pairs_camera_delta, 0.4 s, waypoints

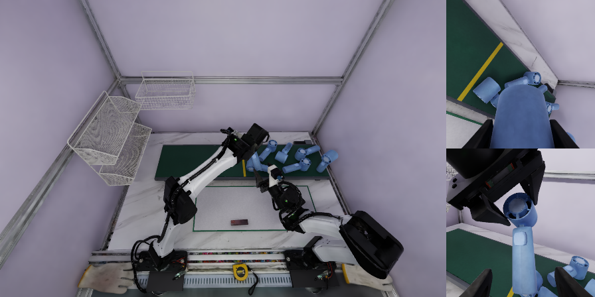R 172 88 801, -40 -77 50, 91 -37 17, 66. L 122 -14 822, 23 -11 97, 62 -75 -23, 52. Camera 894, 1 -63 -78

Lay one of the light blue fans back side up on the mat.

R: position x=-4 y=+18 z=-9 rotation rx=-8.2 ry=-19.8 rz=-3.4 grip=-1 | L: position x=-31 y=+4 z=-30 rotation rx=-0.4 ry=+8.5 rz=-0.2 grip=-13
